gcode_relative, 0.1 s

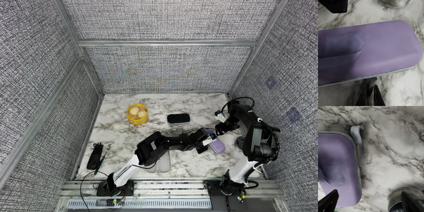R 316 -364 92, 2 3 -100, 39 -92 -2, 91. L 247 -247 27, 19 -68 -71, -96 -27 0, 11. Camera -125 60 905, 63 0 -77, 0 -100 -1

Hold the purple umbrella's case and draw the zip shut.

T1 G91 G1 X-18.9 Y-7.9 Z-1.9 A2.1 B-4.0 C-0.1 S92.4
T2 G91 G1 X0.0 Y0.0 Z0.0 A0.0 B0.0 C0.0 S9.4
